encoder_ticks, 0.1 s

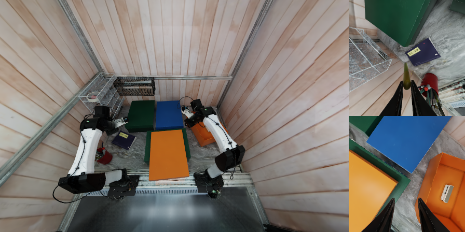R joints 20 91 96 -70 -9 -18, 337 -161 243, 35 29 -89, 62 -78 -1, 48. L joints 7 72 85 -73 -8 69, 285 363 269, 47 20 -86, -73 -45 -51, 14. Camera -118 -50 874, 64 -1 -77, -1 -100 0
2273,3079,3145,1252,1946,1843,48,2131,2873,3018,1223,1959,2830,14

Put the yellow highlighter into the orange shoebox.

2296,3102,3192,1215,1947,1958,48,2065,2808,2931,1385,1985,2884,8
